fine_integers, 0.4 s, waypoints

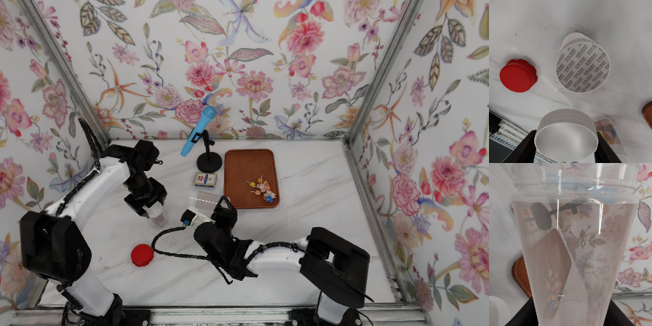R 294 5 184, 98 8 -21, 22 -37 90, 54. L 295 218 166, -2 -7 -100, 79 -62 3, 55. Camera -131 -63 894, 64 -1 -76, -1 -100 0
29411,463,18437,16414,11988,14082,5364,29543,21831,16551,27759,13454,-680,5508

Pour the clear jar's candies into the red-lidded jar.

31493,11585,15747,21523,3837,21165,3460,29458,25232,18452,28720,12562,-152,3970
